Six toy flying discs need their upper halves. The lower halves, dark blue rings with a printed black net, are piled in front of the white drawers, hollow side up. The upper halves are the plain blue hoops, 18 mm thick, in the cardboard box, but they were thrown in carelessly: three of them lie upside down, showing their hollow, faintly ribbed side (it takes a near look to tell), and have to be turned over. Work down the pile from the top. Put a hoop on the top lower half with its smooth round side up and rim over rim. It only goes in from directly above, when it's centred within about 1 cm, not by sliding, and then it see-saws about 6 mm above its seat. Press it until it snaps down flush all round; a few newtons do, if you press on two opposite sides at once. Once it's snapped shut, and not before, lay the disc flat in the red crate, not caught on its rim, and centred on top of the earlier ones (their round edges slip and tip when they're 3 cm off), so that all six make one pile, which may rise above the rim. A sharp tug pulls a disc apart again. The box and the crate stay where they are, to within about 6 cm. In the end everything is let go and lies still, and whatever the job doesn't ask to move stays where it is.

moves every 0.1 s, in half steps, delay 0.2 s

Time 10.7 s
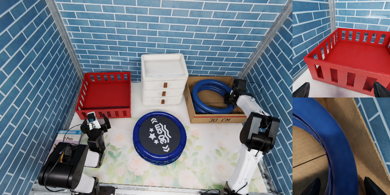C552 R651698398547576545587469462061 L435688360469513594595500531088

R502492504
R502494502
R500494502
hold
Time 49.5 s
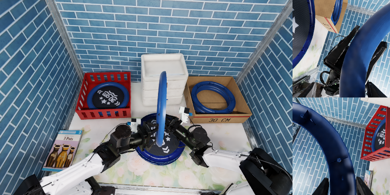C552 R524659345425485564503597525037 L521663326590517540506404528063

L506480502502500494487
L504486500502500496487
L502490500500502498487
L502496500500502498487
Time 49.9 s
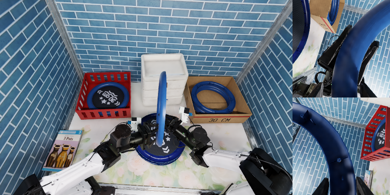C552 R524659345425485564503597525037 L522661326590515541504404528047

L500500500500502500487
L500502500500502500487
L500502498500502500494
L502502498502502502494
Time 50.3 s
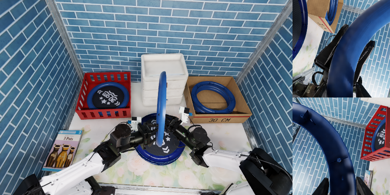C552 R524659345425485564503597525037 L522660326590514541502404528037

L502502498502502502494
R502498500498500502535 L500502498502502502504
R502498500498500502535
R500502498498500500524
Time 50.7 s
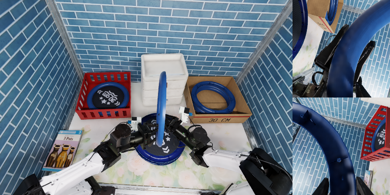C552 R524658345425485564503597526042 L522660326590514541502404528037

R500510498
R508520495495498490500 L498500500
R513528491491498485500 L498502498500500502500
R537540486486496473500 L490518499503502512500
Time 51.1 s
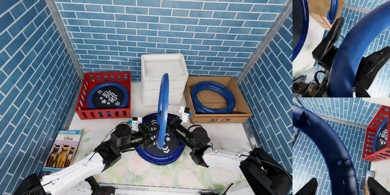C552 R524657345425484564501597526071 L523661326591515539504404528036

R557560482481494461500 L480534499503504522500
R581580485477494447500 L462554500506508538500
R591590488472492440500 L442568508509510551500
R602596497467492432500 L425572513516512563500
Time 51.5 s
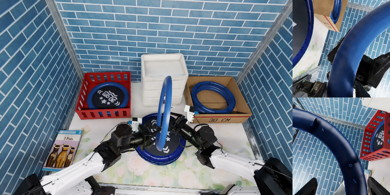C552 R533654344425491565510596525071 L520666326590523537514405527036

R605598507465490426500 L417574515519516571500
R607584517465492426500 L413572518519516575500
R609576517467492426500 L411570518519516579500
R607578507465494426500 L415568520517514581500
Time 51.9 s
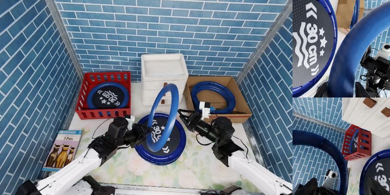C552 R553657349430517569539591517071 L508674331580547538543412518036

R602582499461498424500 L413566524515510583500
R583590479459500423494 L414558528515508583500
R572588461459506419494 L414550532518506585500
R554584440458508417487 L418542531518504585500
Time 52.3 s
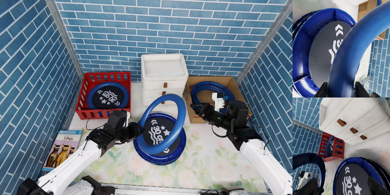C552 R570658355444545570567574507069 L497681336561569539573432506036

R543578429460512414487 L422534531518504585500
R535572424462512414487 L432528531517502583500
R539562421466514416487 L442522528517502581500
R530548434473514424487 L461520523515500569500
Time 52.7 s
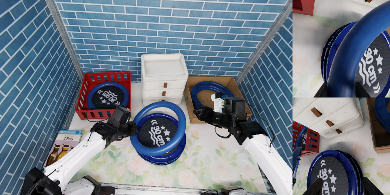C552 R573663348467570564589545497052 L489685341534583544593464497036

R518542445478514433487 L475516520514498559500
R494544462481512447487 L497514514511496541500
R476552475481512459487 L513514509508494528500
R469552484484512469487 L520512505505492518500
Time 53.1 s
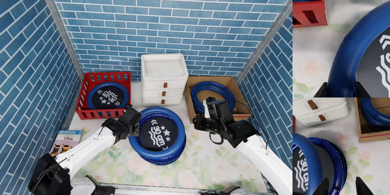C552 R569665341490580560599516495032 L489688344512587548599492490036

R467546488486510475489 L524512502503490510500
R479536491489508481494 L516508501502490506500
R488530493491506483500 L508504501502490504500
R505526492491506485500 L498500504504488504500
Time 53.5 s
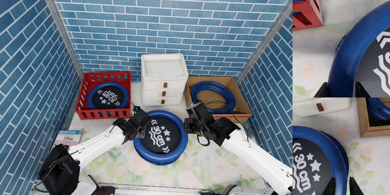C552 R559671340498583556600506494017 L495691344508588547599498487036

R511522489491504487500 L494496506504488504500
R517520489491504489500 L490496507504488504500
R517520489491504489500 L490498505504488504500
R517520489491504489500 L488498505504490504500
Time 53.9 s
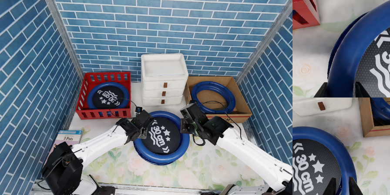C552 R558671341499583556600505494017 L496691343508588548599498487036

R517520489491504489500 L490498505504490504500
R515518489491502489500 L490500503502492502500
R511514491493502492500 L492500503500494502500
R506508496496500494500 L494500500
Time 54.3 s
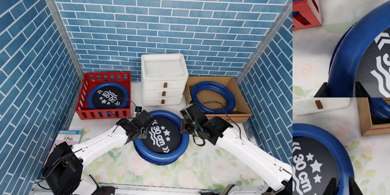C552 R559673340502584554600502492017 L495691344506587549599499490036

R502502498
L496502498
hold
hold
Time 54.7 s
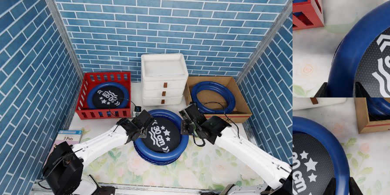C552 R560674339505585552600499492017 L494691344504587550600500492036

hold
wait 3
R500504498498500502500 L504504504502502500490
R498506496494498502500 L505508508
R498512494488498503500 L505520512
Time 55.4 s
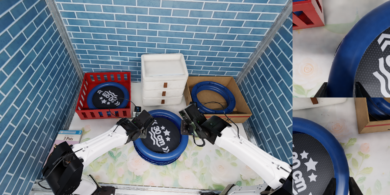C552 R560674339505585552600499492017 L494691344504587549600500492036

R497518492482498503500 L503530514504502498490
R497526490476498504500 L501538510
R499530488472498504500 L494544506502502500490
R499530488470498504500 L496538504
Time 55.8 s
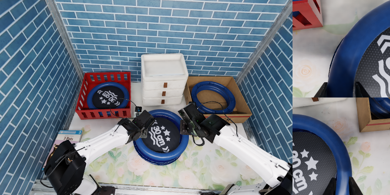C552 R559675339504588548600499493017 L495694345505586550600499491036

R499530486470498506500 L498530502500502500490
R499528486470498506500 L496520500498502500514
R499528484470498504500 L496516498498502502514
R497528484468496504500 L491516491492502505511
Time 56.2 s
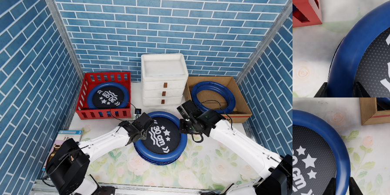C552 R559679339504593537600499492017 L495698345504587550600500492039

R499530484468496504500 L489516483486504505500
R501530484468498506500 L484508471474504508500
R501530482468498506500 L484496465462504508500
R499528482468496506500 L485480461450504507500
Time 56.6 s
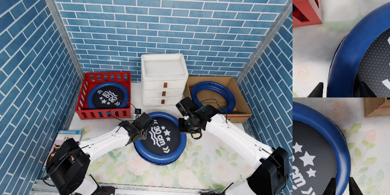C552 R559682340503597525600499491017 L494698345504588547600500492049

R499526482468496506500 L485476455440506508500
R499526482468496504500 L483484453434506508466
R499526482468498504500 L485492453430506509466
R499528484472498506500 L487510459436506508482
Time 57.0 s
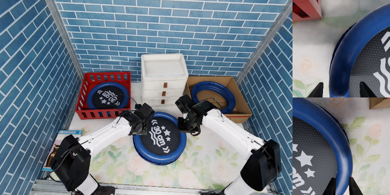C552 R558686340502599514600500492017 L495690345504595531600498493034

R499532486474498506500 L490520465442506506500
R499534488480498505500 L492530470456506505500
R498536494486498505500 L495534478468504502500
R498544496492500507500 L497544482482504501500
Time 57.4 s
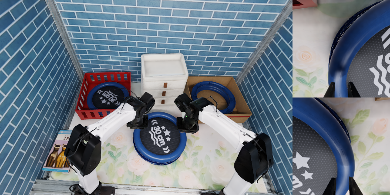C552 R558690340501600505600499492017 L496691346503600509600498494016

R498554498494500506500 L499552488490504499500
R499572492494500504500 L497566488492504499500
R499578492494500504500 L495580486490504501500
R503588482488500501500 L488590477486504503500
